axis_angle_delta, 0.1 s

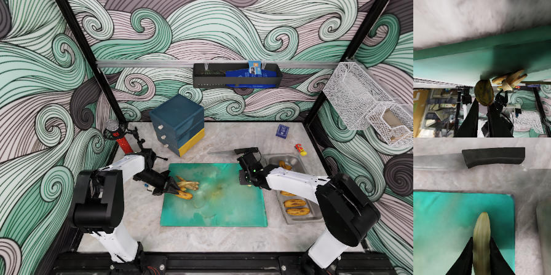R 352 -135 35, 51 -3 -86, 2 -100 4, 25. L 266 188 63, -11 -68 -72, 98 -18 2, 14. Camera -58 58 799, 65 0 -76, 0 -100 0

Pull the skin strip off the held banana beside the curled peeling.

right position: 0.1 -0.4 -0.6; rotation: 0.10 0.71 -0.70 1.3; gripper: 2.4
left position: -0.1 0.4 -0.6; rotation: 0.55 0.80 0.23 1.8; gripper: 1.3
